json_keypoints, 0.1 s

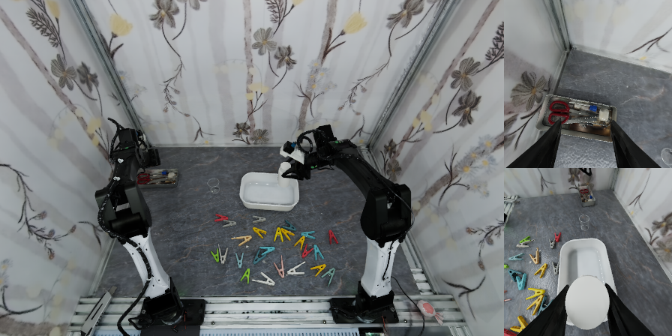R 437 -79 190, 14 77 -62, 98 -18 -1, 46. L 538 480 135, 62 7 -78, 22 -97 8, 65. Camera -127 56 891, 64 -1 -77, -1 -100 0
{"right": {"points": [420.3, -171.1, 265.3, 404.4, -72.8, 190.5, 469.7, -85.0, 190.2]}, "left": {"points": [464.0, 471.2, 229.3, 547.4, 438.6, 138.7, 529.0, 521.6, 132.1]}}

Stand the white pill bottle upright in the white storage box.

{"right": {"points": [419.7, -181.5, 224.9, 411.0, -84.6, 150.3, 460.5, -93.1, 150.4]}, "left": {"points": [475.0, 496.2, 201.9, 549.8, 477.0, 100.9, 519.2, 555.2, 98.3]}}
